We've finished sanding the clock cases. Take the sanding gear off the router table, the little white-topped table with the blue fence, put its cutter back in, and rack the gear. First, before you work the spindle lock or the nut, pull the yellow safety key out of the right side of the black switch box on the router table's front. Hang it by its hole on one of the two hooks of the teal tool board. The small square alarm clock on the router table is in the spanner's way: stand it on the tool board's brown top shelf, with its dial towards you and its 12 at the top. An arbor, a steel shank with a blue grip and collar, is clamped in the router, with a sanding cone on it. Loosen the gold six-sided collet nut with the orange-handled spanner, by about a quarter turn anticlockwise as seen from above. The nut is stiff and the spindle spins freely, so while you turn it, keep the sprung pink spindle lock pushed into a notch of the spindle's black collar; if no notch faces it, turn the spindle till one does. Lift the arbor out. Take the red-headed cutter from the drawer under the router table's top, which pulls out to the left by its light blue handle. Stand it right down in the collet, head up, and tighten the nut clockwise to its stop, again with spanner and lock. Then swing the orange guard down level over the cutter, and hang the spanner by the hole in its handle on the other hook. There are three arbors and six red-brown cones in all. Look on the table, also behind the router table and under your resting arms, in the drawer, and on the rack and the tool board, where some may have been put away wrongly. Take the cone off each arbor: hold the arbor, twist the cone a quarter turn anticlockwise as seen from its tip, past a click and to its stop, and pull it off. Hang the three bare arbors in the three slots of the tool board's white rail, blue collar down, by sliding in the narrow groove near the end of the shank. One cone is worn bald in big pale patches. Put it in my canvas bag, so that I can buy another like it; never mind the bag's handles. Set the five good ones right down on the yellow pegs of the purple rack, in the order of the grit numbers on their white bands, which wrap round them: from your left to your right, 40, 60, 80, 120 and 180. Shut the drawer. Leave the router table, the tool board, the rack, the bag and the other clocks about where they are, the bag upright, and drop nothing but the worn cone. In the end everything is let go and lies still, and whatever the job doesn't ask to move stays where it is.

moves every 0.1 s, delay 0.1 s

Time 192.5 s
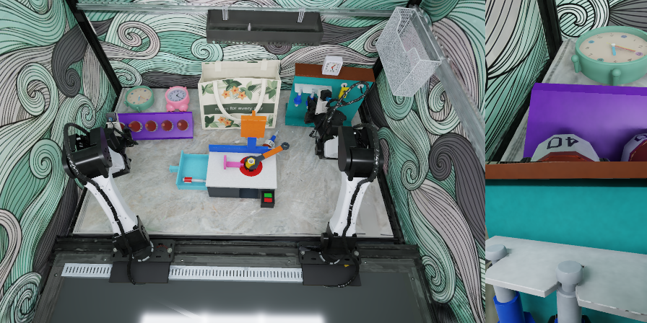C560 R569695438478498597597502522015 L380719418475529592597513522044

R502521507496500500490
R502517506497500500490
R501514504
R501512502498500500490
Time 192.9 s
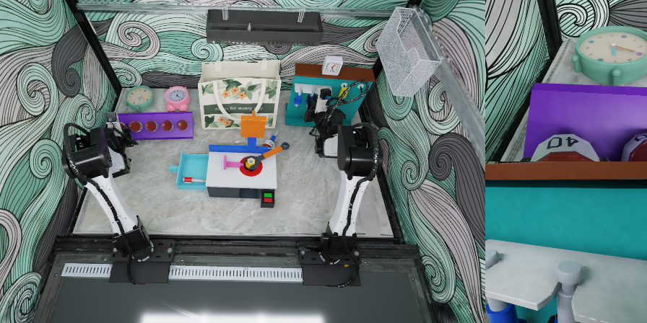C560 R569695440478498597597502522015 L380719418475529592597513522044

R501510501
R501507501
R500504501500500500490
R500501501
hold
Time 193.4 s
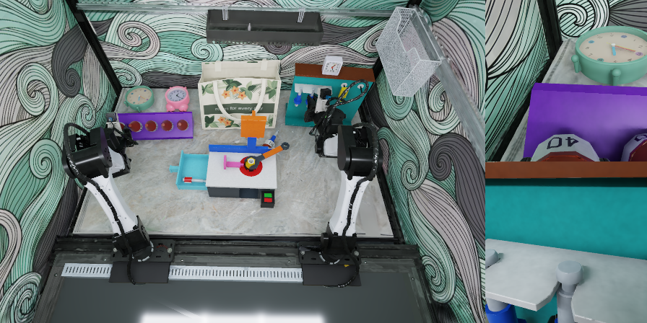C560 R569695440478499597597502522015 L380719418475529592597513522044

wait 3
L500502500
L500505500499500500490
L500508501498500499490
L500509502
L500509502498500499490
L501510501
